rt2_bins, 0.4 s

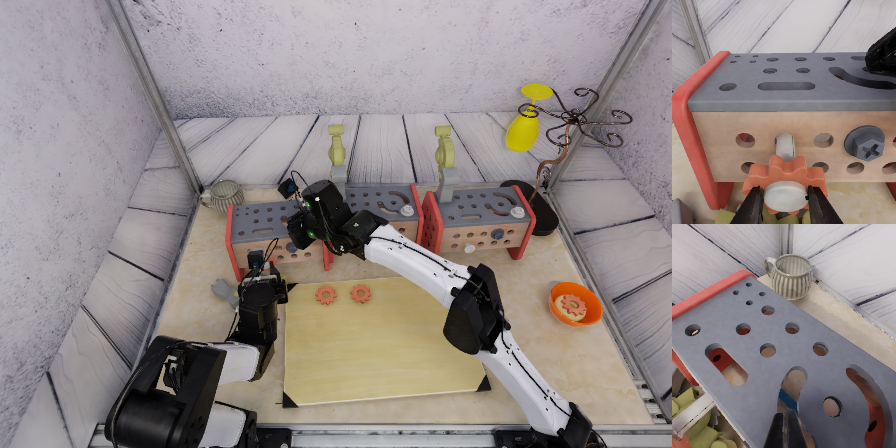R 443 225 184, 54 65 -53, 76 -65 -1, 0. L 351 286 126, 97 15 -20, 15 -99 -1, 26. Camera -125 94 848, 65 2 -76, 1 -100 -2

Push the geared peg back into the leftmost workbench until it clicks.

0 129 127 125 128 128 128 255 129 130 129 127 131 127 229
